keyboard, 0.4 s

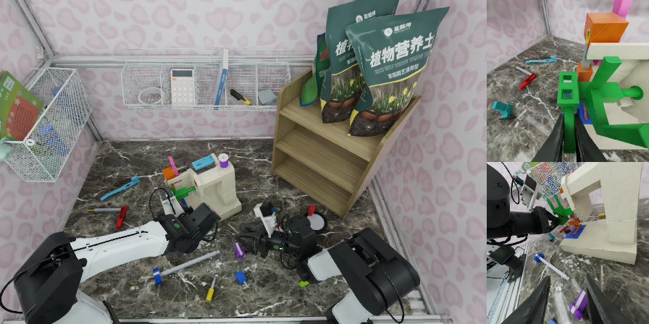R -10 769 370, -93 17 33, 37 46 81, 49. L -223 749 430, -42 50 75, 87 -1 50, 12. Camera 879, -1 77 64, 100 1 0

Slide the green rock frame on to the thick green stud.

L> d9 w5 x12
